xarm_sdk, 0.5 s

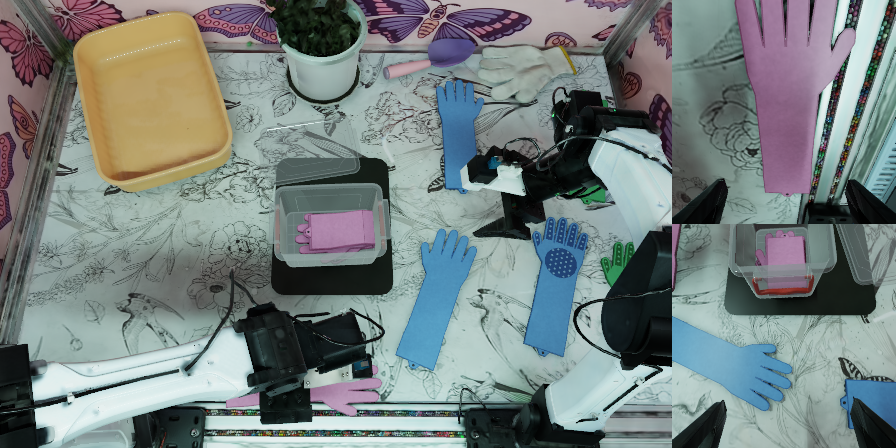R 339 -226 127, -2 64 -76, 100 3 0, 91. L 77 69 82, -1 1 -100, -100 -6 1, 86. Camera 5 5 864, 38 0 -93, 0 -100 1
right.set_servo_cartesian([338.8, -226.3, 126.5, 179.8, -40.1, 92.0])
right.set_gripper_position(843)
left.set_servo_cartesian([77.4, 69.5, 82.2, 179.5, 0.5, -86.5])
left.set_gripper_position(802)

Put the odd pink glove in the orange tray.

right.set_servo_cartesian([338.9, -226.3, 126.7, 179.8, -40.2, 92.0])
right.set_gripper_position(850)
left.set_servo_cartesian([75.1, 76.6, 83.8, 180.0, 0.1, -86.0])
left.set_gripper_position(805)
